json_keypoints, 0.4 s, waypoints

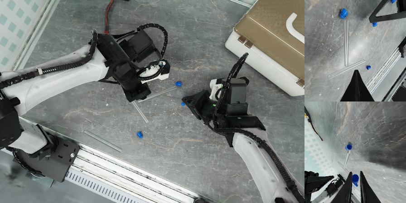R 309 -65 49, 12 66 -74, -30 -69 -66, 14. L 261 73 84, -16 -41 -90, -62 -67 41, 0. Camera 155 -5 751, 15 7 -99, 39 -92 0
{"right": {"points": [294.6, -143.8, 138.1, 314.2, -53.3, 60.0, 304.1, -76.4, 37.8]}, "left": {"points": [280.1, 122.8, 192.0, 255.3, 66.6, 88.5, 267.6, 79.9, 80.2]}}

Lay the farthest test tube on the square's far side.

{"right": {"points": [298.9, -155.2, 158.3, 319.3, -68.0, 78.0, 314.2, -81.6, 64.3]}, "left": {"points": [288.7, 92.3, 194.6, 257.6, 43.7, 86.5, 290.6, 78.7, 72.8]}}
